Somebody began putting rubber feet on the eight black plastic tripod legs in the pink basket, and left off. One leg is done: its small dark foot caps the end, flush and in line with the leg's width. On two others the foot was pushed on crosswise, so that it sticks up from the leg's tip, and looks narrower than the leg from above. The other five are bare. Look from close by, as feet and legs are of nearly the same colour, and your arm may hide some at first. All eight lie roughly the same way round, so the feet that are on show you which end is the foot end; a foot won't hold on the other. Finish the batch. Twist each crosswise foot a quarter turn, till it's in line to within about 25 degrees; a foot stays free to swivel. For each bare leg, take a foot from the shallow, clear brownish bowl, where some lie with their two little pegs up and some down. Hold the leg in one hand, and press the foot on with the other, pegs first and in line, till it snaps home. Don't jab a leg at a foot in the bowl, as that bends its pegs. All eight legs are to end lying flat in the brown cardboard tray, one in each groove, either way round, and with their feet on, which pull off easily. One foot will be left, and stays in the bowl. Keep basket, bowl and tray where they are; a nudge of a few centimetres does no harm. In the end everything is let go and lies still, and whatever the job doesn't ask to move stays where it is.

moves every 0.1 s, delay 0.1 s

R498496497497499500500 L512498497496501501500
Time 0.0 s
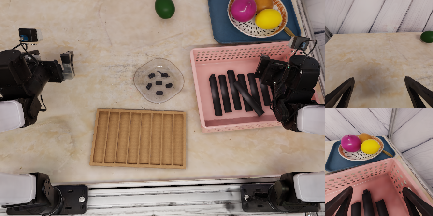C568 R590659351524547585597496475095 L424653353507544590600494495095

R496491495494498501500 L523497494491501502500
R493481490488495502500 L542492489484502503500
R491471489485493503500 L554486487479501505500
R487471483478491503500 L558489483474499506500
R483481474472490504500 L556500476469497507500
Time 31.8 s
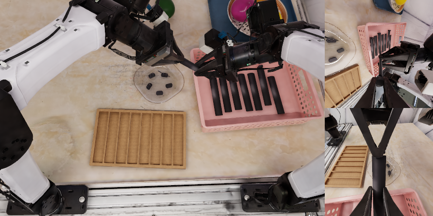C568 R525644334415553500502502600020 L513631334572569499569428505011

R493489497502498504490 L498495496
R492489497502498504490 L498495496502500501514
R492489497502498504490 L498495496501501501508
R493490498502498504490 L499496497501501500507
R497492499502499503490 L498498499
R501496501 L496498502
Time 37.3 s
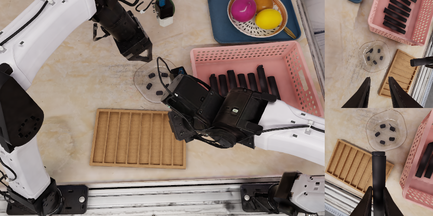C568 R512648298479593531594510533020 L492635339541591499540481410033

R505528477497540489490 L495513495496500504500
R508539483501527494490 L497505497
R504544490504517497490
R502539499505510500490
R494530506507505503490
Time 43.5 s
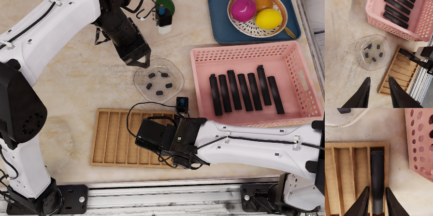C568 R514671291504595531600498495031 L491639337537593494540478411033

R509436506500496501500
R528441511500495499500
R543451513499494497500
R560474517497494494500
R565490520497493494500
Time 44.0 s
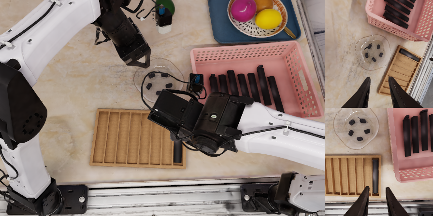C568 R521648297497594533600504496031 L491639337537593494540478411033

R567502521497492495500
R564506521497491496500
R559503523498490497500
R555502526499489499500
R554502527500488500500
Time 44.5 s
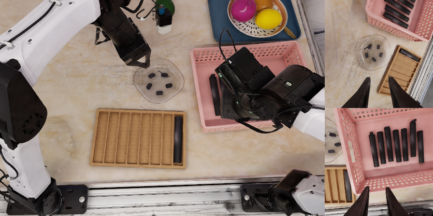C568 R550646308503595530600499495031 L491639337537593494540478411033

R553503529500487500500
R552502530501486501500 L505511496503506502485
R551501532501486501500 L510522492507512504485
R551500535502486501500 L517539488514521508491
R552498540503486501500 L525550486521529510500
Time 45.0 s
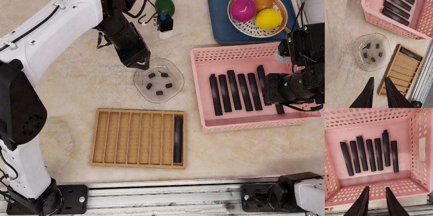C568 R576647317503596526600498497031 L491644335535593493536480409019

R545511538505487501500 L526555491520525508500
R538527535505488501500 L523555499518518505500
R519546525504489501500 L516546510514509501500
R507559519504491501500 L510541514510504500500
R499555514505493501500 L506533514507501501500
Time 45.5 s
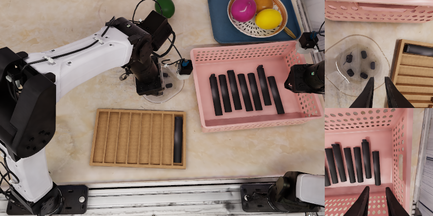C568 R594656326501597525600498504031 L499663327527596498512495401019

R499544516506496501500 L503530511505501502500
R500527520508497501500 L501522508503501502500
R501519519508498501500 L500517506502501502500
R500512515506499501500 L499514505501501503500
R499508511504499501500 L498514503501500504500
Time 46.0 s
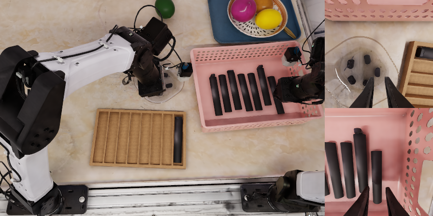C568 R593670328499596526600498508031 L501668329528596503512499401019

R499506508503499501500 L497514502500500504500
R498506506 L497514502500500504500
R498506505 L497513501500500503500
R497506504 L498507500
R497506503
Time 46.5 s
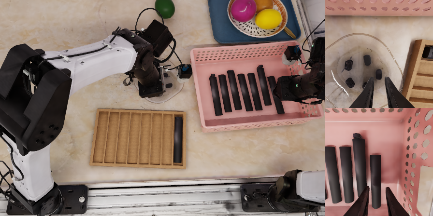C568 R594671329500596529600498509031 L500672330526597503513499401019

R498504502
R498502501
R499500501
hold
hold
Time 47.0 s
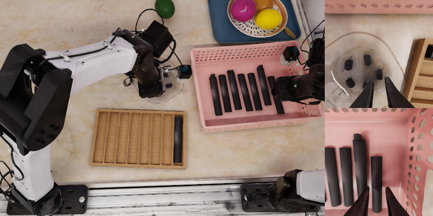C568 R593672330498596529600499509031 L500672330525597503512500401019

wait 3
R499503499 L503500501500505500500
R498506498500499500500 L505500502500510500500
R498509498 L505502502499510500500
R499511499 L505504502499508499500
R500507501 L504504500499505499500
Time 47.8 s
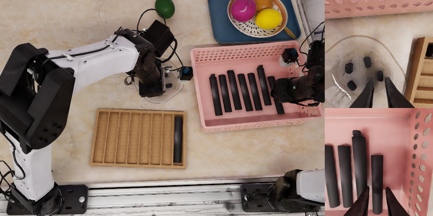C568 R593674329498596529600499509031 L501673331525597503505501400019

R500506502 L503504500498503499500
R500506502 L503505500
R500505501 L503507500
R500504500 L503508501
L503506501
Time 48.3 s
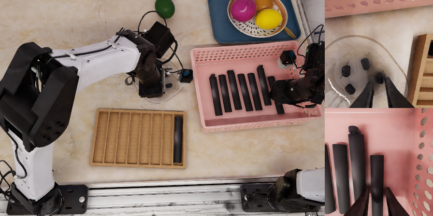C568 R593676329498596529600499510031 L500674330524597502502501400019

L503505500
L503503500
R500502499 L502503500
R499502499 L502503499
R500502498 L502503499
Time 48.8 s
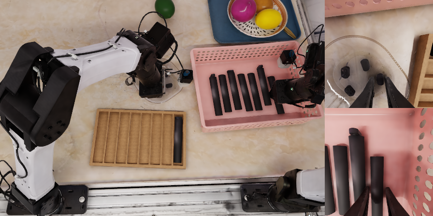C568 R593676330498595530600499510031 L501675330525597501502501400019

R500502498 L502503500
R500502498
R499502498
R500501498
R500501498
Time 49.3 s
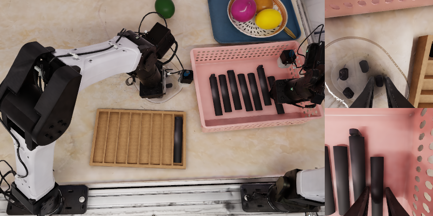C568 R593676330498595530600499510031 L501675330525597500501500400019

R500501498
R500501498
R500501498
R500501498
R500502498499500500493
R500502498499500500493
R500502498499500500472 L499501500500500500482
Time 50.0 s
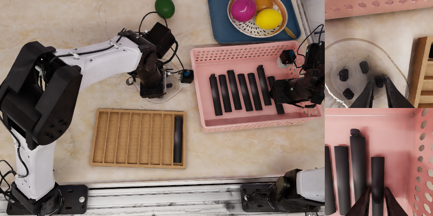C568 R592676330497595530600500510028 L501675330526597500501499400019

R501502498499500500476 L499501500500500500482
R501502497498500500481 L498501499500500501490
R500502497499500500481 L499501498500500501490
R500502498499500500481 L498501498500500501491
R500502498 L498501499
R500489498501500500490 L497489499
R500476498503500500490 L497478499
R495454499509500500490 L493458499497494498491
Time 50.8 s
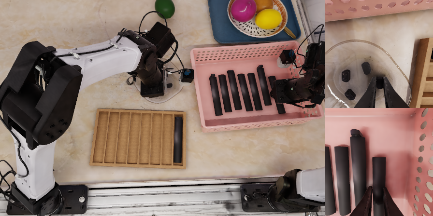C568 R592676330497595530599500510020 L502675331526596500502500400011

R491433504515500500490 L491439501496488495491
R477430510519488505490 L492422503495483492491
R462440512519477510490 L490410505495479489491
R443456513517465514490 L493419503492474487491
R431464513517458516490 L494434497488469486491
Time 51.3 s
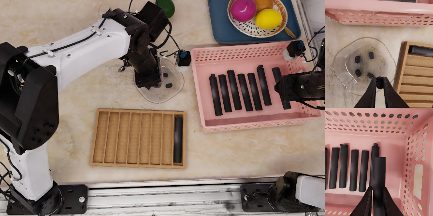C568 R587660328489591541598503520020 L499658332532595498515492401011

R424464515520455517490 L497448495484465485491
R422461516522454518490 L500453496483462484491
R422461517523454518490 L502453499484460483491
R422461518523453519490 L502453499484460482490
R422460518524454520490 L504453502485459481490
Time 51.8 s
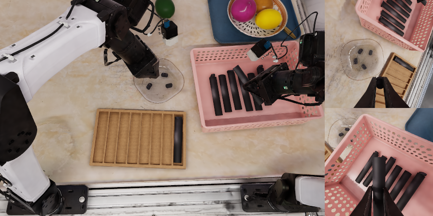C568 R563656328454582535576515564020 L498645331546589496548472417011

R423459517524454521490 L505452504485459481490
R424458514524455521490 L506452506486459480490
R426458513524456521490 L506451508486458480490
R440462508520464519490 L505452508486458480490
R454466504516471516490 L505451510487458480491
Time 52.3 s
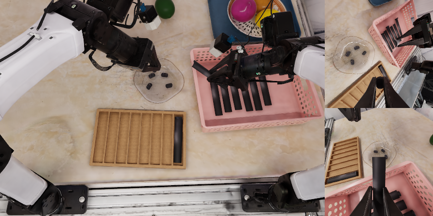C568 R535650332424564512526512596020 L499635330561579504572447455011

R473472500511482512490 L512459510488461481491
R485475499508490509490 L519465509490464483490
R491478498505494507490 L525480509495474488490
R492480500504496506490 L529489508500483491490
R493480501504497506490 L519489510504489494490
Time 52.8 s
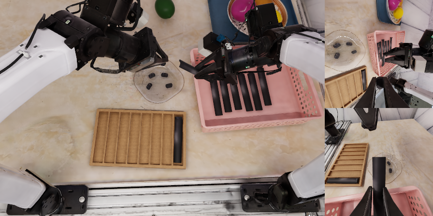C568 R525647333417556500503504600020 L504628331569570519571430500011

R493480502504497506490 L510488512505492496490
R494482502504498505490 L503488511505494497490
R496487501503499503490 L501487509505495497491
R498492500 L501487508506496498490
R499494500 L501488507506496498490
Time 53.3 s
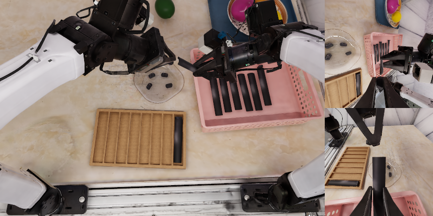C568 R523644333414552499500502600020 L508628333570568522569428504011

R500494501 L500489505505497498490
R500496501 L500490502504498498490
R500498501 L500490500503500499491
L500491499
L501493499
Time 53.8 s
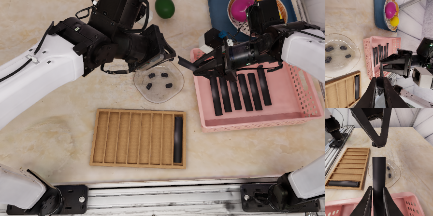C568 R523642333414551500500501600020 L508627334569567526569427504011

L501496499
L501497500
L500497500
L500497500
L500497500
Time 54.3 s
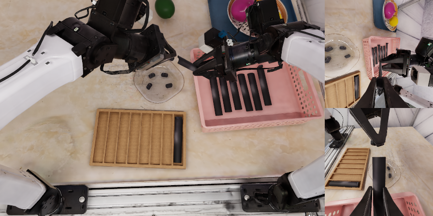C568 R523642333414551500500501600020 L508626334570567527568427503011

L500497500
L500498500
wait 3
L501502501
L502505503
L503506503
L504506502
L504507502
L504507502
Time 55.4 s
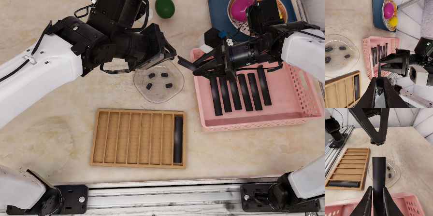C568 R523642333414551500500501600020 L508625334570566527568427503011

L504507502
L503508502
L503508502
L503508502
L502508502
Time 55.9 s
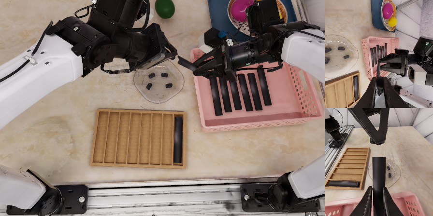C568 R523642333414551500501501600020 L509625334570566527568427502011

L501509501
L500509501
L499507500
L499505499
L499504499
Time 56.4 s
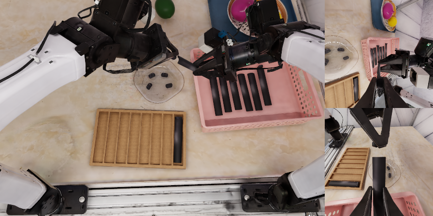C568 R523642333414551500501501600020 L509626335570566527568427502011

L499503499
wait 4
L500501500
L499502500
L500503500
L501503500
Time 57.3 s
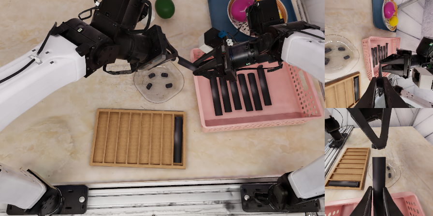C568 R523642333414551500501501600020 L509627335570566527568427502011

L502501501
L503501501
L503501501
L504501500
L503501500
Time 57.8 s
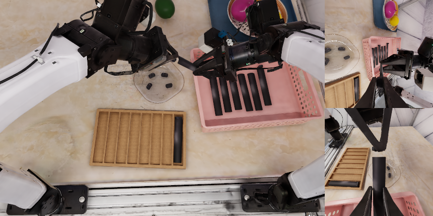C568 R523642333414551500501501600020 L509628335570567526568427503011

hold
hold
hold
hold
R494489499503497505490 L504510494497501501491
R489480498505495509490 L508517489495503502491
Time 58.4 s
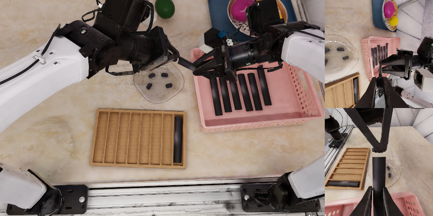C568 R523642333414551500501501600020 L510628335570566527568427502011

R486473498506493512490 L509523486493504502491
R485472497506493512490 L508522487493504503491
R482466496507492515490 L508524483492504503491
R480460495508490518490 L508526481491505503491
R478456494509489520490 L508527479491506504491
